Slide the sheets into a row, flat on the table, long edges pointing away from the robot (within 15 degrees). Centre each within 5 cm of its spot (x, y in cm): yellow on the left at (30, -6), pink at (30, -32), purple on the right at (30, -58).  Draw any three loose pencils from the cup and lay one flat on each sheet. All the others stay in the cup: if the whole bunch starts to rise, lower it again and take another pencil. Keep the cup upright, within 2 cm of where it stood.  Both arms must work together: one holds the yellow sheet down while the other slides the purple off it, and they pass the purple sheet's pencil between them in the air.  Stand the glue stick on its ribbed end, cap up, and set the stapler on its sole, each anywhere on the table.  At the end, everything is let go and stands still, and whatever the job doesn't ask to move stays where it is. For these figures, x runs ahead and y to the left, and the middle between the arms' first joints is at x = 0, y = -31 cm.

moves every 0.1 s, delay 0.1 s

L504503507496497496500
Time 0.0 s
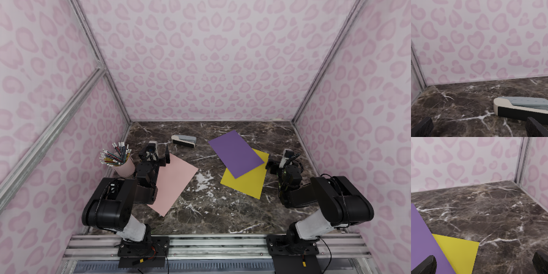C550 R598687373516523596599501483089 L442668381500498600600509501089

L508506514491493493500
L510515521484487487500
L507522524478481483500
L504530522473475480500
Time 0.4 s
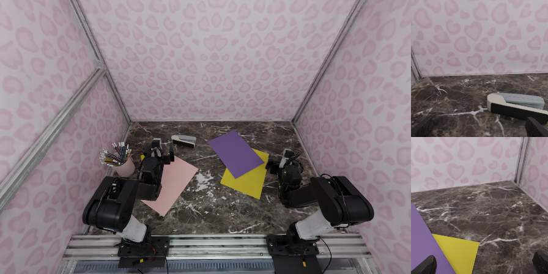C550 R598687373516523596599501483089 L447671385496508600600503504089

L504537520470472479500
L508536519471472479500
L510536518472473480500
L512533515473474482500
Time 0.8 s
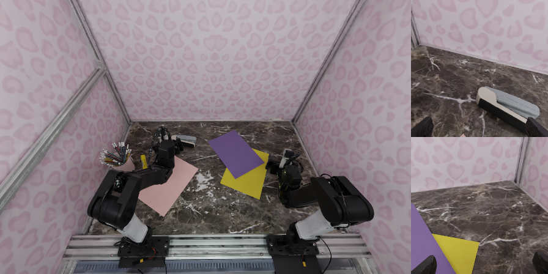C550 R598687373516523596599501483089 L454676396480536591595483528089

L513528514475474483500
L514525512477475484500
L514524509478475485500
L513524505478475486500
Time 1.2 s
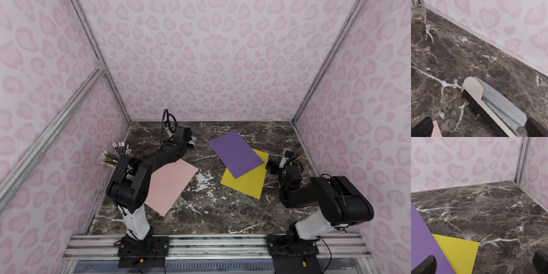C550 R598687373516523596599501483089 L461679404472554579584474547089

L514524504479475487500
L513524501480475489500
L512524499481475490500
L511526498483476491500
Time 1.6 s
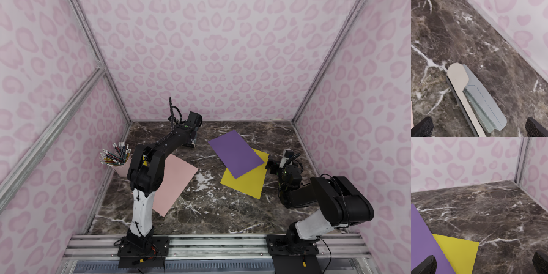C550 R598687373516523596599501483089 L469682413467571562565469570089

L510526498484477492500
L506528498487481493500
L503529498489484495500
L498526492491489498500
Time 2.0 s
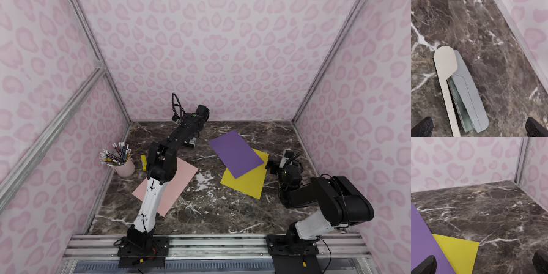C550 R598687373516523596599501483089 L473686418465578552549468581089

L496519491492492500500
L495513489493495501500
L496508493496497501500
L496508493496498502500
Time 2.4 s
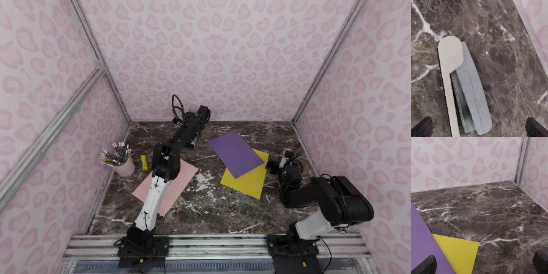C550 R598687373516523596599501483089 L474690417463581546542470586089

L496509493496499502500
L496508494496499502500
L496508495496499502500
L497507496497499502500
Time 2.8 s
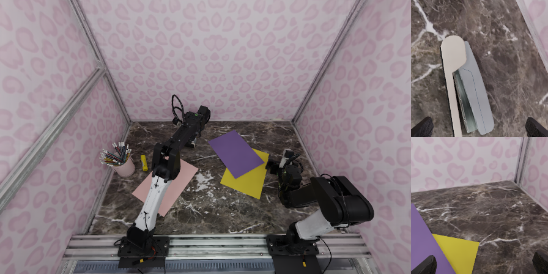C550 R598687373516523596599501483089 L474691416463581545541472586089

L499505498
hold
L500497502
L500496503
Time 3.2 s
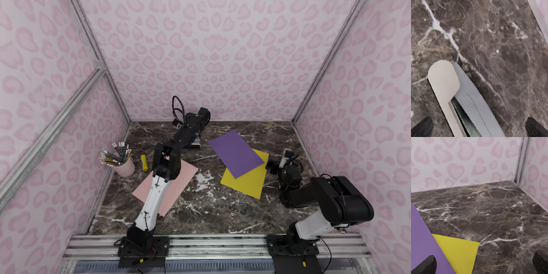C550 R598687373516523596599501483089 L473693415462582542541475588089

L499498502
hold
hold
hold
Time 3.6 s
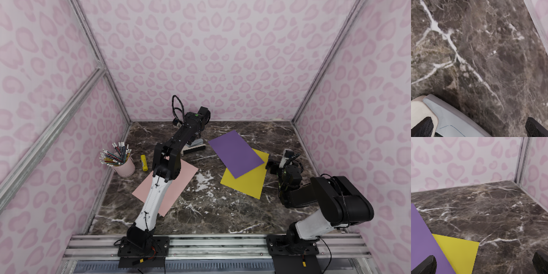C550 R598687373516523596599501483089 L473692415462582542541474587089

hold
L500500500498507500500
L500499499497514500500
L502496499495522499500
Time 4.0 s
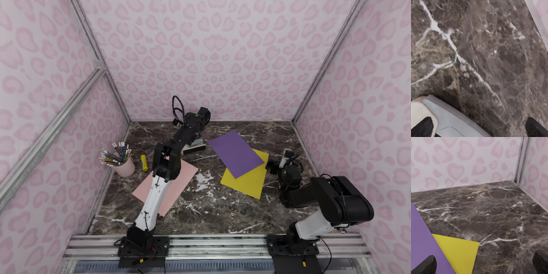C550 R598687373516523596599501483089 L473694415461583541543476587089

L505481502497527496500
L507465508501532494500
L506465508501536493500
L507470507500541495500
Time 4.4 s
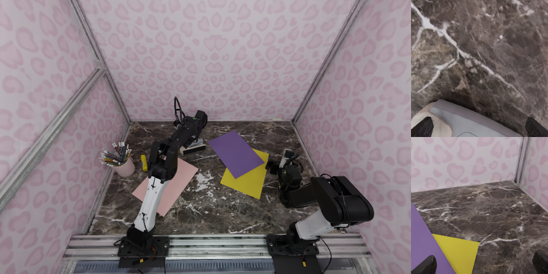C550 R598687373516523596599501483089 L472697412470586541562486577089

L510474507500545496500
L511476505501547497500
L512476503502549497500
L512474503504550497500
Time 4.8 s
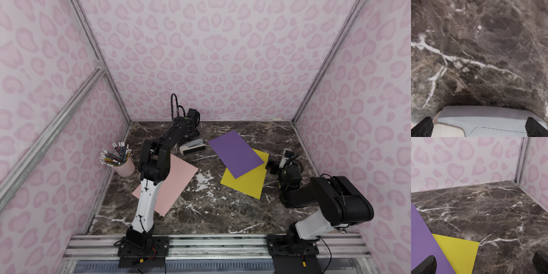C550 R598687373516523596599501483089 L472697411490590542589489545089

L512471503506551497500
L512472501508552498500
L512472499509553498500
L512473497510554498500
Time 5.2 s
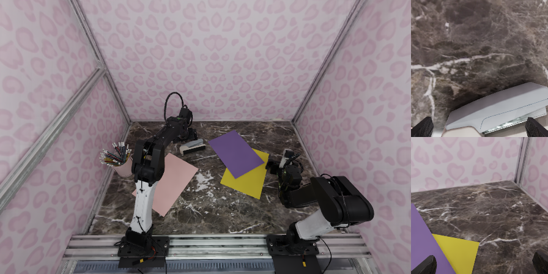C550 R598687373516523596599501483089 L473696410507591540599489507089

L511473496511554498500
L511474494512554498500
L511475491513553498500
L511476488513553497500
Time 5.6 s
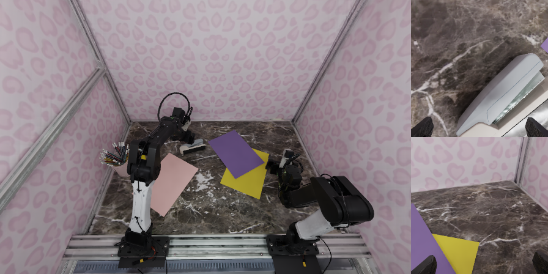C550 R598687373516523596599501483089 L474696409525590534589492456089

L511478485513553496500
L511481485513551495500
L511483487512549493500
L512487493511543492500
